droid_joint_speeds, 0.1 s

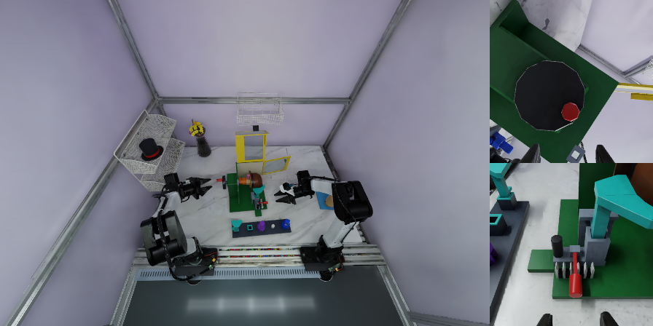R joints 7 103 51 -33 -66 -85, 270 -114 83, -8 91 -41, 100 9 0, 29. L joints 21 79 42 -21 68 -65, 315 257 169, 52 -80 -31, 57 5 82, 37. Camera -126 80 892, 62 -2 -78, -2 -100 1

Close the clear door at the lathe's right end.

[-0.31, 0.23, 0.39, -0.68, -0.14, 0.01, 0.69, -0.47, 0.03, -0.22, 1.03, -0.38, -0.82, 0.60]
